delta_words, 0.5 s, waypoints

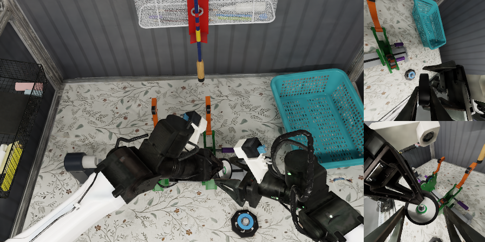R 62 655 263, -82 35 45, 54 23 81, 71. L 33 635 270, 69 68 25, 72 -64 -28, 18. Camera 924, -6 85 53, 100 7 0

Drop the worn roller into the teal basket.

R right 29 down 67 near 20 tipnear 11 cw 4 tipright 13 open 1 L right 5 down 8 away 15 tipaway 1 ccw 2 tipleft 3 close 3
